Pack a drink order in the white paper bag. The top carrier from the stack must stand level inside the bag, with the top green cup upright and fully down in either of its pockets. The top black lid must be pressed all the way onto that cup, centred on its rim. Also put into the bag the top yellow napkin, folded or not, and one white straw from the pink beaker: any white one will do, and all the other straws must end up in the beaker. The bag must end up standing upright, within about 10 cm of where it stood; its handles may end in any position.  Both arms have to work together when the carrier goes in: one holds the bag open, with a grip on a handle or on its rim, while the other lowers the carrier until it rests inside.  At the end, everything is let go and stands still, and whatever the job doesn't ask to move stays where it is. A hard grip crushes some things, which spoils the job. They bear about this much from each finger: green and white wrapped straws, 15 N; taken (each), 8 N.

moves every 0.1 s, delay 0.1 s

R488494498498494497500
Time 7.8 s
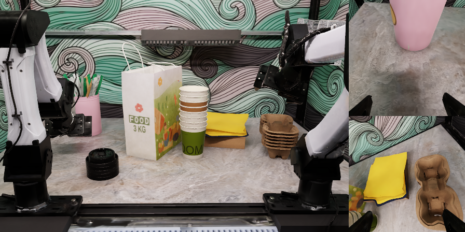C517 R572553473494557582593534484094 L417589488489557581599499515094

R475488496496487494500
R465481494494482491500
R463476493494480489500
R465480491493480488500
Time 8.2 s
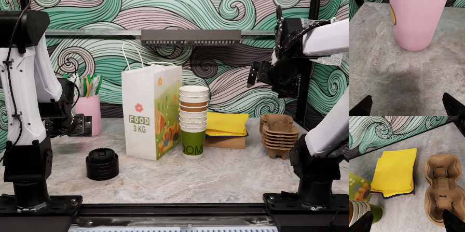C517 R564549473485560579595530495094 L417589488489557581599499515094

R467485489492480487500
R467489488491480486500
R466491488491480486500
R465493488491480486500
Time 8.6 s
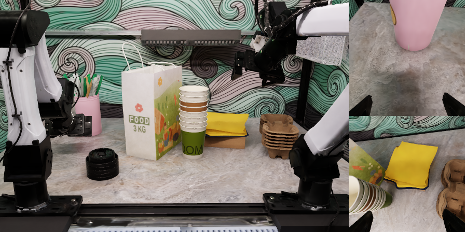C517 R550542470474567569596519518094 L417589488489557581599499515094

R466495488491480486500
R466498488492480486500
R466500488492480486500
R468502488493481487500
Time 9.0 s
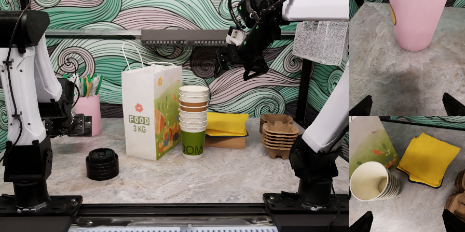C517 R537540468468576557592511538094 L417589488489557581599499515094

R472503489494483488500
R478503491495486490500
R488502493497491493500
R490501495498493494500
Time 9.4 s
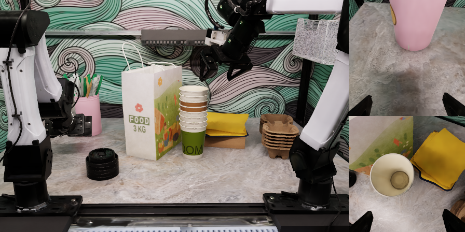C517 R528541465466581548586506551094 L417589488489557581599499515094

R491500495498493494500
R488499496498493495500
R490499497498493495500
R492500496498494495500
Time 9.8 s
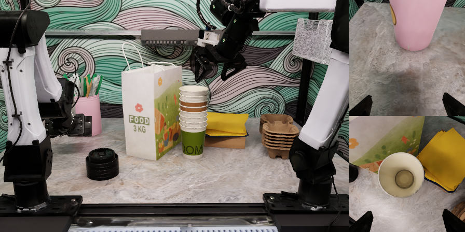C517 R525541464466583544583504556094 L417589488489557581599499515094

R492500496498494496500
R491500496498494496500
R492500496499495496500
R494500497499496497500
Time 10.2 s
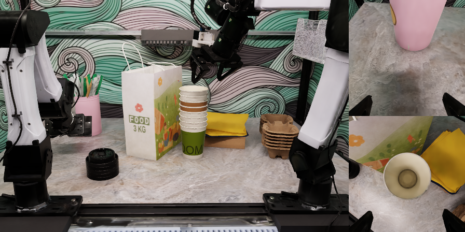C517 R522541464467585541580502560094 L417589488489557581599499515094

R497499497499497497500
hold
hold
hold
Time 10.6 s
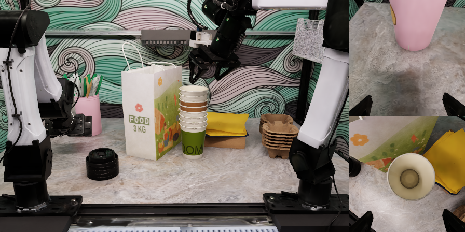C517 R521541464467586540579502561094 L417589488489557581599499515094

hold
hold
hold
hold
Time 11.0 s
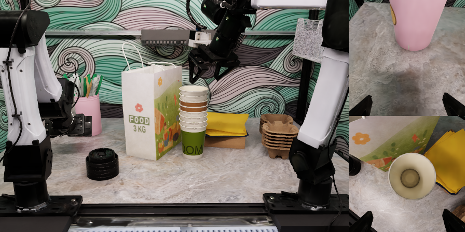C517 R521541463468586539578501562094 L417589488489558581599499515094

hold
hold
hold
R496511509
R493519516500501501500
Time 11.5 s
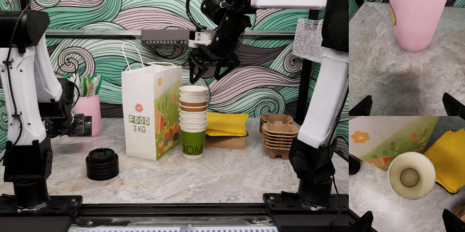C517 R521542463468586539578501562094 L417589488489558581599499515094

R492520517
R492521518500502501500
R492517518
R492515518
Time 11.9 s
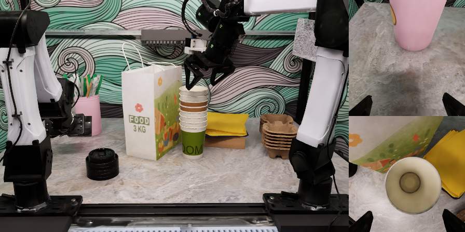C517 R518547467469587539578500562094 L417589488489558581599499515094

R494515515
R496511514
R497508512
R497506512
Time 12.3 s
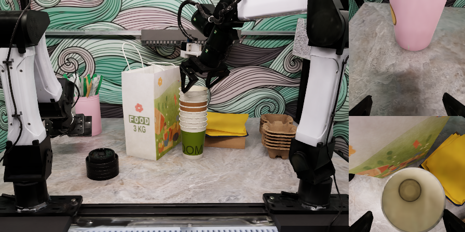C517 R515550471469586539578500562094 L417589488489558581599499515094

R496505511
R495502512
R494499513502501502500
R496497511502501503500
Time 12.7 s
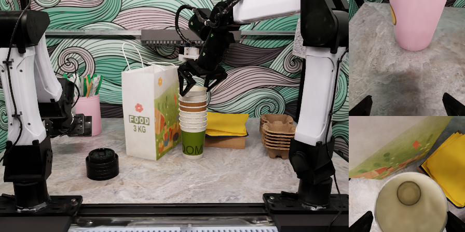C517 R514552473470587538578500562094 L417589488489558581599499515094

R498497508502501503500
R499497506501501502500
R500498505
R500498505
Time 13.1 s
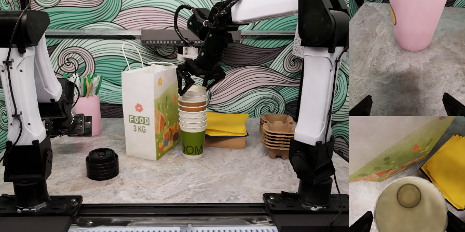C517 R513552474469587539578500562094 L417589488489558581599499515094

R500499505
R500499504
R500499503
R500499502
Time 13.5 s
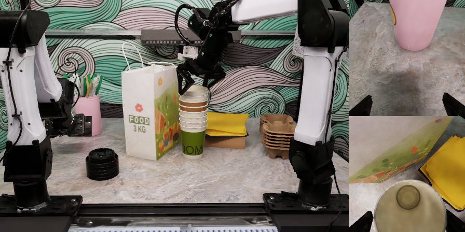C517 R514551475469586540579500561094 L417589488489558581599499515094

hold
hold
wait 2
R499500499500500501495
R499500499500500500495
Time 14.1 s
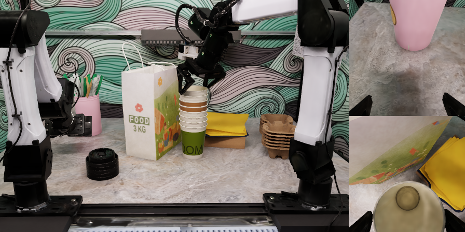C517 R514551475469586540579500561093 L417589488489558581599499515094

R499500499500500500495
hold
hold
hold
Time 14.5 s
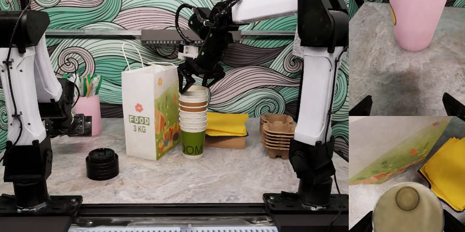C517 R514551475469586540579500561088 L417589488489558581599499515094

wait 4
R501493500
R501486500
R501468500
R501456499
R503449497
R505451493496500497500
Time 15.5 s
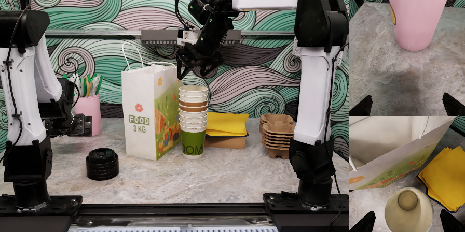C517 R512535478465583544579500561088 L417589488489558581599499515094

R508456490494500496500
R509460489493500495500
R510480488492500494500
R511500487492500494500
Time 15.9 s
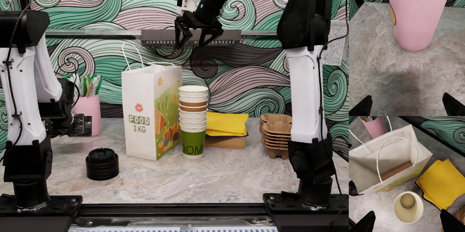C517 R510515479463580547579500561088 L417589488489558581599499515094

R512516487491501493500
R508515491493501494500
R506510495495500496500
R504509497496500497500
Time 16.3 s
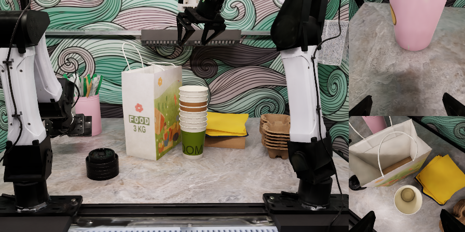C517 R513518476467585542579500561088 L417589488489558581599499515094

R502506499
R502503500
hold
hold
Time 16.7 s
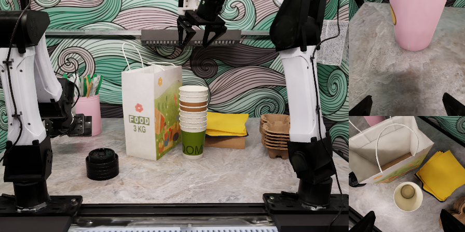C517 R513519475469586540579500561088 L417589488489558581599499515094

hold
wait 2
R500515500501500500506
R501530500500500500506
R501531499
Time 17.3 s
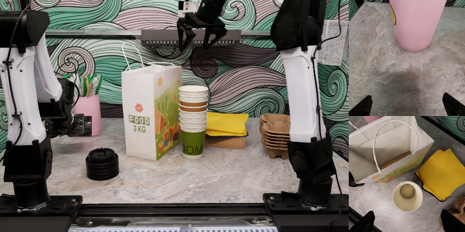C517 R514527474472589535579500561093 L417589488489558581599499515094

R499521502506500505500
R497515504510500507500
R497513504510500507500
R495511506509500507500
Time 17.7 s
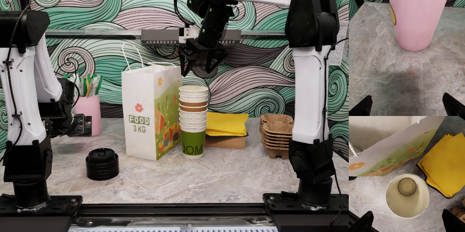C517 R516539473474591533579500561093 L417589488489558581599499515094

R493509508509500507500
R494507507508500506500
R495503505507500505500
R495496505507500505500
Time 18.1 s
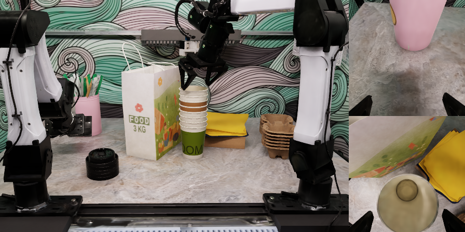C517 R515549474473590535579500561093 L417589488489558581599499515094

R496494505506500505500
R496494504506500505500
R496495503505500504500
R497496503505500504500
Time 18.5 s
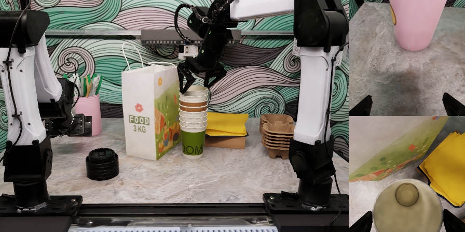C517 R515551475472589537579500561093 L417589488489558581599499515094

R497495503505500504500
R497497503504500503500
R497494502504500503500
R497492502504500503500
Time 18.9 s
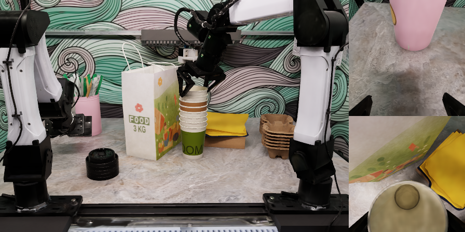C517 R514553476471588537579500561093 L417589488489558581599499515094

R498492501504500503500
R498493500503500503500
R499492499503500502500
R499491499503500503500
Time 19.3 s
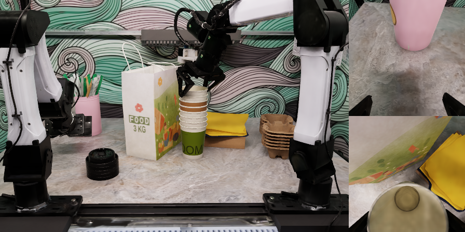C517 R514554476471588538579500561093 L417589488489558581599499515094

R499491499503500502500
R499492499502500502500
R499495500
hold
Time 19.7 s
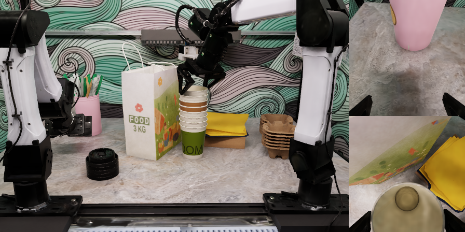C517 R514551476469586540579500561093 L417589488489558581599499515094

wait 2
R499500500500500500495
R499500500500500500495
R499500500500500500495
hold
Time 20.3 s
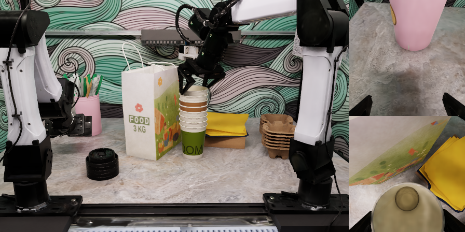C517 R514551476469586540580500561089 L417589488489558581599499515094

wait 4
R500492501
R500485501
R500467501
R501456499
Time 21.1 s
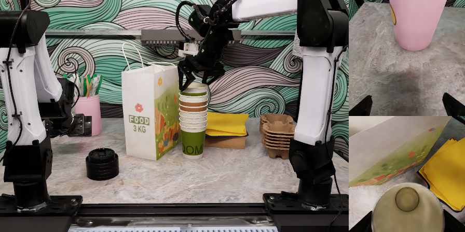C517 R514547476468585541580500561088 L417589488489558581599499515094

R502452498
R503457495495499496500
R505464492493499494500
R507467491491499493500
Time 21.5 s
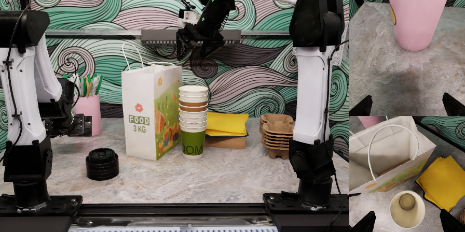C517 R511523479464580547579500561088 L417589488489558581599499515094

R508487490491500493500
R509506489490500492500
R510523489489500491500
R506520494492500493500
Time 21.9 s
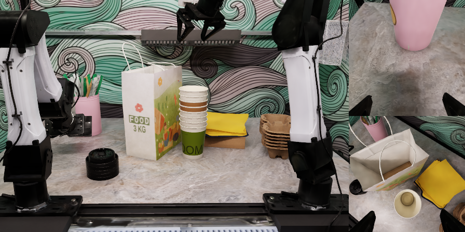C517 R512515477465582545579501561088 L417589488489558581599499515094

R502515498495500496500
R501512500496500497500
R500511501496499497500
R500510501497499497500
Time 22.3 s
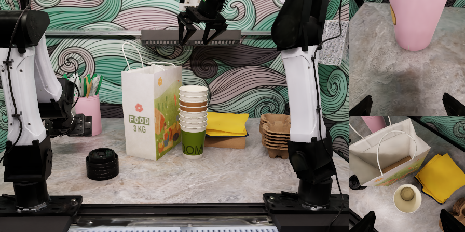C517 R513518476468585542579501561088 L417589488489558581599499515094

R501506501
hold
R501497500
R501497500
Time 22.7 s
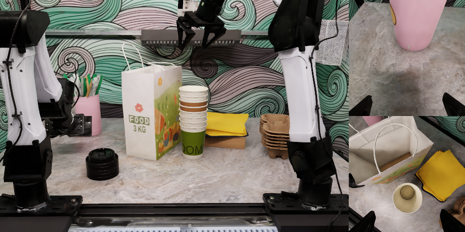C517 R513520476469587539579501561088 L417589488489558581599499515094

R501497500
R501497500
R501497500
R501497499
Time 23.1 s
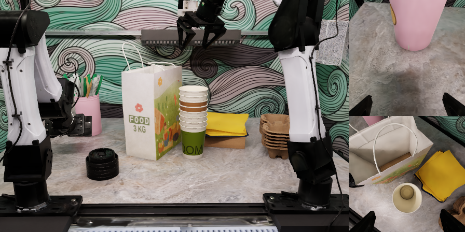C517 R513520476469587540579500561088 L417589488489558581599499515094

R500497499
R500497499
R500497499
R501512498501500501506
R501527498501500501506
R501532498501500501505
R497529503504500503500
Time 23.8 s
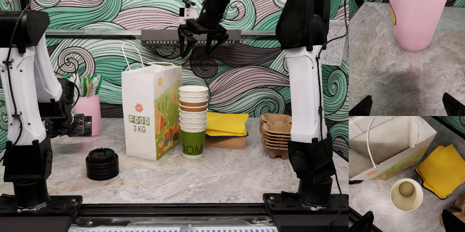C517 R516529473472589536579500561093 L417589488489558581599499515094

R494529507505500505500
R494527506505500504500
R493524507505500504500
R493519508506500505500
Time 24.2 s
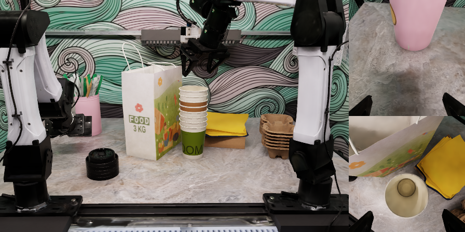C517 R516540473472589536579500561093 L417589488489558581599499515094

R494517506505500504500
R494514505504500504500
R494508506504500504500
R494507505503500503500
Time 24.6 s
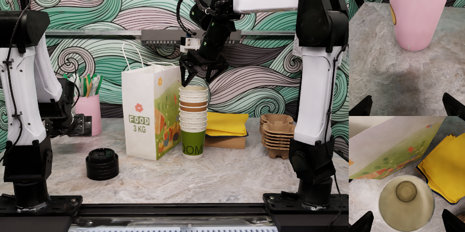C517 R516546474471588538579500561093 L417589488489558581599499515094

R495506504503500503500
R495506503502500503500
R496507502
R496507503
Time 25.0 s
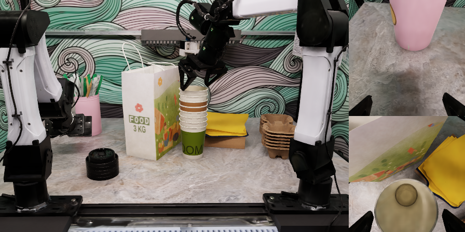C517 R515549475470587539579500561093 L417589488489558581599499515094

R496508502
R496506502
R497504501
R497501501
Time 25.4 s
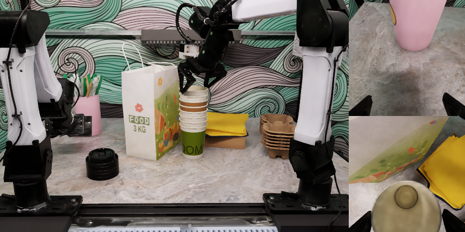C517 R515550475470587539579500561093 L417589488489558581599499515094

R497502500
R498502499
R498502499
R498501499
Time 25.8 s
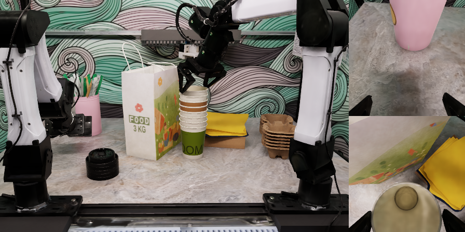C517 R514551476469587539579500561093 L417589488489558581599499515094

hold
R499498500
hold
hold
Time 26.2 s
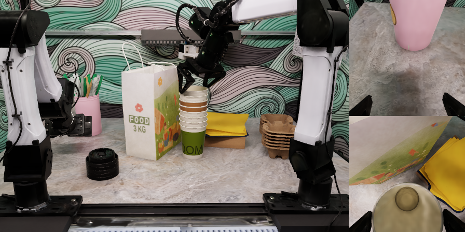C517 R514551476468586540579501561093 L417589488489558581599499515094

hold
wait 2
R500501499500501500495
R500501499500500500495
R500500500500500499495
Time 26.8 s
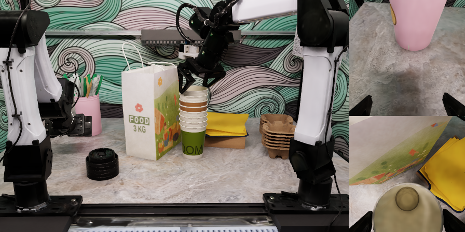C517 R514551475468586540579501561089 L417589488489558581599499515094

hold
hold
hold
hold
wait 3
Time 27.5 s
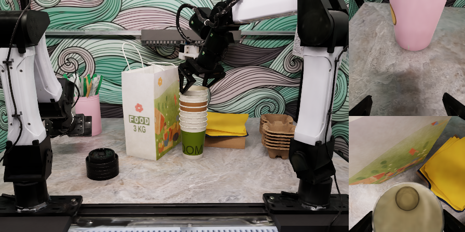C517 R514551475468586540579501561088 L417589488489558581599499515094

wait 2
R500502500
R500502500
R500502500
R501502501
R501502501
R500502500
hold
R500494500
R501486501
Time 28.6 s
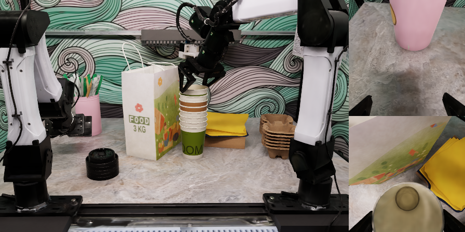C517 R514550475469586540579501561088 L417589488489558581599499515094

R500468501
R500455500
R502449498
R504450495
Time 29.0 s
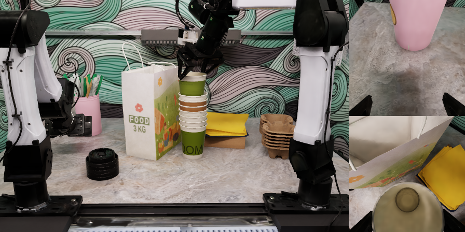C517 R512538477467584542579501561088 L417589488489558581599499515094

R506455492496500497500
R507458490494500496500
R508479489493500495500
R509498488493500495500
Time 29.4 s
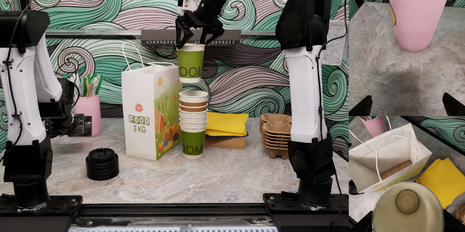C517 R511515479463581546579501561088 L417589488489558581599499515094

R510515488492500494500
R506514493494500495500
R503510496496500497500
R502508498497500498500
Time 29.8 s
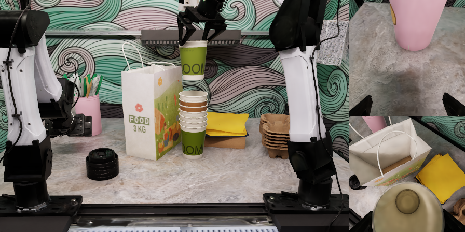C517 R513517476467585541579501561088 L417589488489558581599499515094

R501506500
R500505500
R500503501
hold
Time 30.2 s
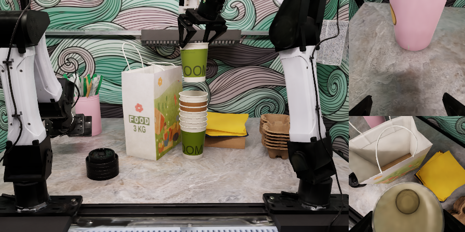C517 R514519475468586539579501561088 L417589488489558581599499515094

hold
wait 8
R493498487501499500500
R487498473501497501500
R483496461501496501500
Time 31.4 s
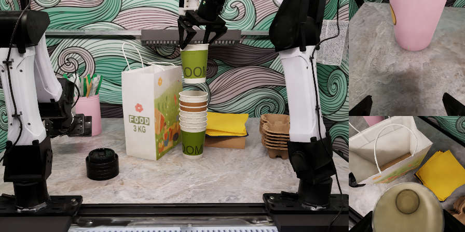C517 R512521475470587538578500562088 L417589488489558581599499515094

R487488464503497503500
R489484465505498505500
R490488464504499504500
R487494460503498503500
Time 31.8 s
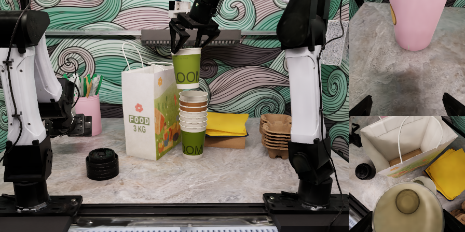C517 R507522463467587536574500567088 L417589488489558581599499515094

R488493468503498503500
R489501474503499504500
R488509477503500504500
R485516474503499504500
